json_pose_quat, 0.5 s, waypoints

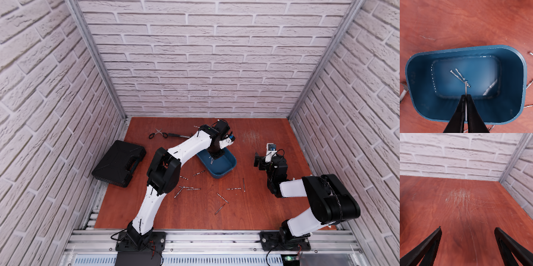R 386 -297 91, 93 -9 -36, -6 -99 10, 89. L 388 -28 99, 23 -19 -95, -87 -49 -11, 2. Camera -115 71 882, 64 -1 -77, -1 -100 1
{"right": {"position": [0.386, -0.297, 0.091], "rotation": [0.056, 0.825, 0.005, 0.563], "gripper": 0.089}, "left": {"position": [0.388, -0.028, 0.099], "rotation": [0.025, 0.849, -0.506, 0.150], "gripper": 0.002}}

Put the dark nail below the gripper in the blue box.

{"left": {"position": [0.377, -0.015, 0.137], "rotation": [0.044, 0.838, -0.514, 0.178], "gripper": 0.028}}
